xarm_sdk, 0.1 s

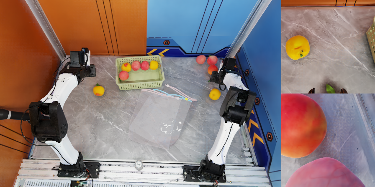R 553 -466 35, 52 -16 -84, -28 -96 0, 55. L 503 298 173, 69 -1 -72, -1 -100 0, 27. Camera -99 -11 933, 51 3 -86, 3 -100 -1
right.set_servo_cartesian([553.2, -466.1, 35.5, 179.8, -32.9, -16.3])
right.set_gripper_position(503)
left.set_servo_cartesian([503.3, 298.3, 172.9, 179.8, -43.7, -0.5])
left.set_gripper_position(244)

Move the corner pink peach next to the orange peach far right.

right.set_servo_cartesian([553.2, -466.1, 35.5, 179.7, -32.9, -16.3])
right.set_gripper_position(802)
left.set_servo_cartesian([503.2, 298.3, 173.0, 179.8, -43.7, -0.5])
left.set_gripper_position(241)
